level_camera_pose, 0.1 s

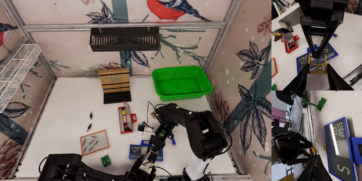R 59 782 253, -55 60 -58, 13 75 65, 5. L 43 787 217, 29 50 81, 87 22 -44, 46. Camera 876, -1 77 63, 100 1 0
R515696313445560442513575565005 L511697304529550581587522456046

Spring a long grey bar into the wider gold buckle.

R514695313445560442513575565019 L511697304529550581587522456000
